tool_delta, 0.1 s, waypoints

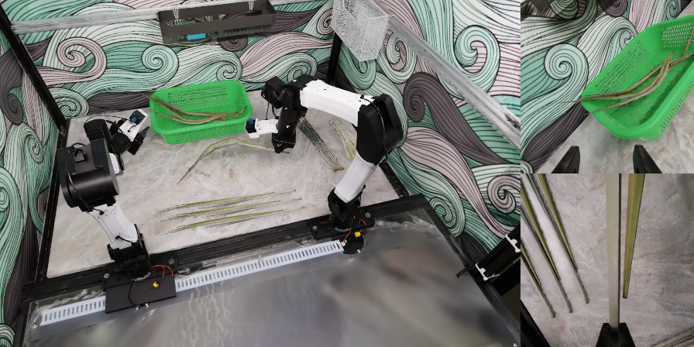R 58 775 776, -19 98 6, 8 -5 100, 6. L -383 742 850, 30 17 94, 77 54 -34, 41. Camera 929, 0 75 66, 100 0 0

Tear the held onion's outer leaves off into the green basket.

R529518427498516524497 L549542526500501501501
